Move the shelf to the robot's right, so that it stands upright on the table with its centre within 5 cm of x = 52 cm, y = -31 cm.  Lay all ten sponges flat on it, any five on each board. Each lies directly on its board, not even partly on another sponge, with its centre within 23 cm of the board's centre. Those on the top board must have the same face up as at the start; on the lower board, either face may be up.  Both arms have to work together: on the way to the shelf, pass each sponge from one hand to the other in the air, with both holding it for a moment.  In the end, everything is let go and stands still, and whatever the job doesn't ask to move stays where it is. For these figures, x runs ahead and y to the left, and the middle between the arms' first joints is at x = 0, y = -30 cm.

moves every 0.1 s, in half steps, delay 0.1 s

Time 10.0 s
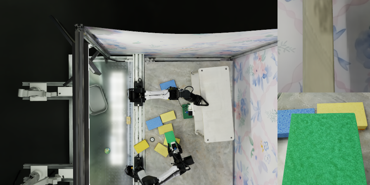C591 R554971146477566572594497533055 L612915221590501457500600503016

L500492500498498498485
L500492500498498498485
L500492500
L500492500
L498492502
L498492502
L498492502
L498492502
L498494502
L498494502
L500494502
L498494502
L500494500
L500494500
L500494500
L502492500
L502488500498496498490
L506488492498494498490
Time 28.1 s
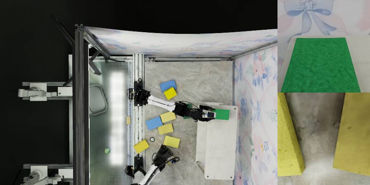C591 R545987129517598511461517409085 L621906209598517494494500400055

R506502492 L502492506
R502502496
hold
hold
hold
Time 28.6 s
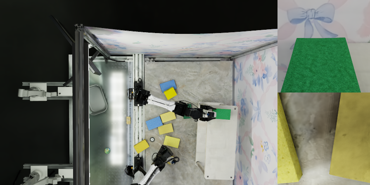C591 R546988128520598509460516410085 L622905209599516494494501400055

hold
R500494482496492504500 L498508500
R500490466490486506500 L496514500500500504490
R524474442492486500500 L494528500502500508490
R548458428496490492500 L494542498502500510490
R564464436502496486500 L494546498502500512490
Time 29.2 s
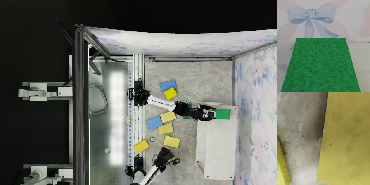C591 R548988122519598505461512409085 L622905209599516495495501400055

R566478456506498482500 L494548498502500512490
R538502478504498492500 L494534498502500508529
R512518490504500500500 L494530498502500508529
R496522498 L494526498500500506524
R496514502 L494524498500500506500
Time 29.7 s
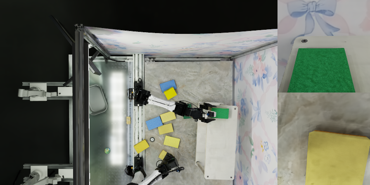C591 R556987112524597503459513410085 L622909210598518495495502400082

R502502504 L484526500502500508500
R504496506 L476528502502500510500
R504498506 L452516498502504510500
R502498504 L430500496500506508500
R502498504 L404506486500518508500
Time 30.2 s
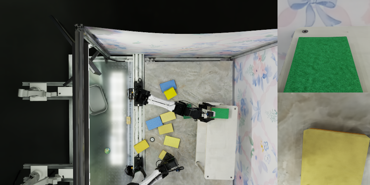C591 R555988112523597504459513410085 L620912210598521496495503400082

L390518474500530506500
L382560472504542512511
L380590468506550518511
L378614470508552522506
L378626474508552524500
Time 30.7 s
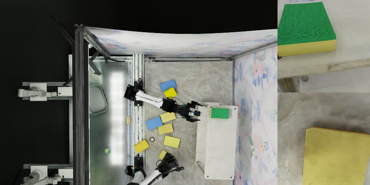C591 R555988113522597505459514410085 L599919208595526480478504402092

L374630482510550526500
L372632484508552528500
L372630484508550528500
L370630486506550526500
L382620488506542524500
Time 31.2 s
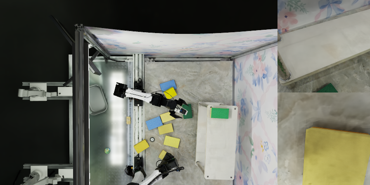C591 R555988113522597505459514410085 L576942208582539459454504411092

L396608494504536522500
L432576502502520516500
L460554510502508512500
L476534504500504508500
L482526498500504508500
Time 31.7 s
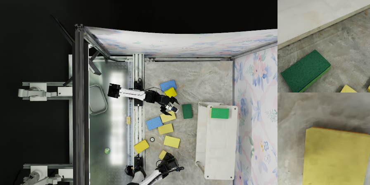C591 R555988113522597505459514410085 L563956211575546452444504417092

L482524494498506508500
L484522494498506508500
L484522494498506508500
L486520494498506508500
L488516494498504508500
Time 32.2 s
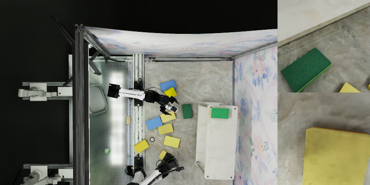C591 R555988113522597505459514410085 L562957211574546451443503418092

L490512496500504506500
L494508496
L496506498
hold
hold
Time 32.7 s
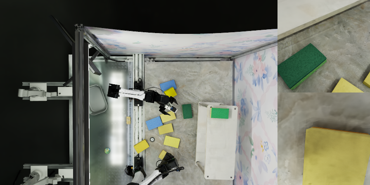C591 R555988113522597505459514410085 L561959210572548450442502419092

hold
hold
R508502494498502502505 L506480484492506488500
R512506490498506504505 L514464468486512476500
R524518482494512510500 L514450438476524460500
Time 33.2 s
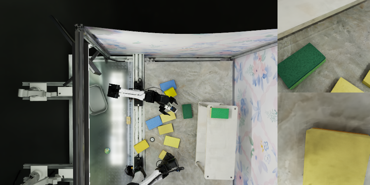C591 R557988112523597505458515411089 L561959209572546448441502419092

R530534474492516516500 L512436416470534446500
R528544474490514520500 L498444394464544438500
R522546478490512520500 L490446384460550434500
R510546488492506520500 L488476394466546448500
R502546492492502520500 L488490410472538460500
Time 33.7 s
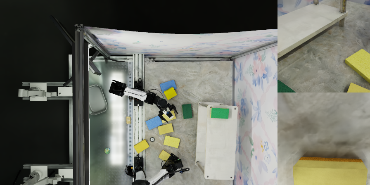C591 R563995108512599499449505414089 L559963190560522423421506439092

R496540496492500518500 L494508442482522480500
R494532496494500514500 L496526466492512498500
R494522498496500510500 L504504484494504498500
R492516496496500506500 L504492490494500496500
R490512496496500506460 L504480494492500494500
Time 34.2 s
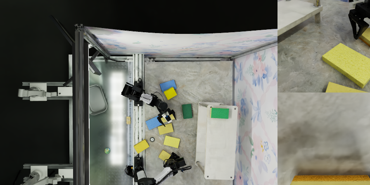C591 R564999108506600496448500414089 L558973183552522417415504447092

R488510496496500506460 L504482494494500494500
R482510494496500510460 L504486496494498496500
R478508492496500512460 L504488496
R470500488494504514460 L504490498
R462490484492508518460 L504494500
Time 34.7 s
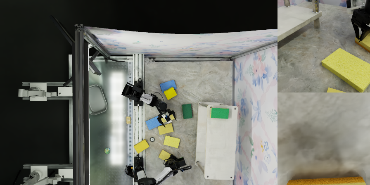C591 R563999108505600496448500414056 L558971182552519417415505448092

R462466496492518518490
R466446506492526516490
R478430540492540510490
R482426568490548508490
R486430596490556508490
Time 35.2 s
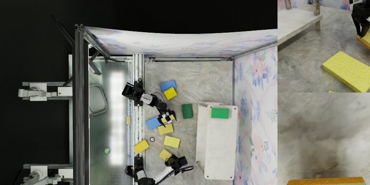C591 R564991112502600495438497421055 L558970182553517417415504447092

R484444602486562512490
R484454604484564514490
R484452602484562514490
R490454594486554510490
R494458588488546508490
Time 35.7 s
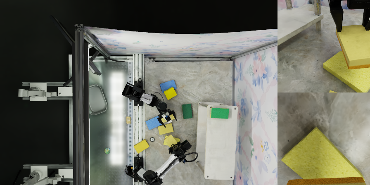C591 R571977139503600495418500443055 L558970182553517417416504447092

R498476568492528506490
R502490552496514504490
R492504518494506506490
R484508498492504508490
R478512490490502510490
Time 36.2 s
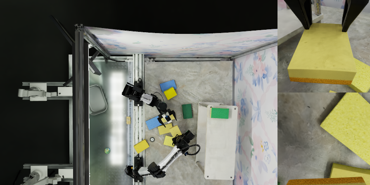C591 R576970154506600498411504454055 L558970182553517417416504447092

R478512490490502510490
R480512492490500508490
R482512492492500508490
R484510494492500508490
R490508494494500506490
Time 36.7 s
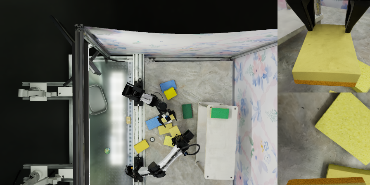C591 R574971154504600496411501455055 L558970182553517417416504447092

R494504496
hold
hold
hold
hold
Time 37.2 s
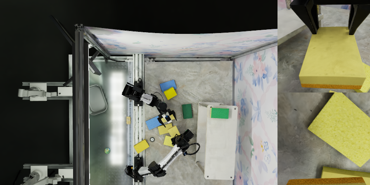C591 R573972153501600493411498455055 L558970182553517417416504447092

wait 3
L502502490502504502500
L504504482502506504500
L512502460502512506500
L524492442502514504500
L534480434500516500500
L536478436498514498500
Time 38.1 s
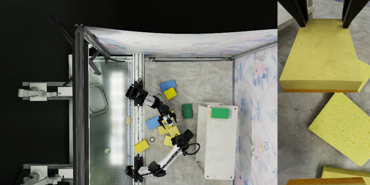C591 R573972153501600494411498455055 L560974175546523414412500453092

L528482452498510498500
L520484464498508498500
L512482478498504496489
L510482486498502496489
L508482490498502496494
